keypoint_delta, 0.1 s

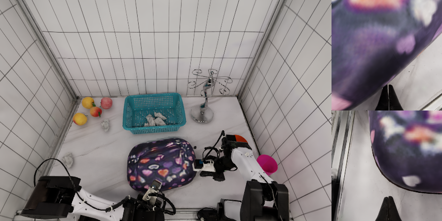R 167 803 293, -57 82 -5, -6 1 100, 0. L -50 849 218, 34 66 67, 88 2 -48, 0. Camera 887, 0 76 64, 100 0 0

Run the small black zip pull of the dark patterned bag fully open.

R501496511501500486499501512 L501499500502500500502500500
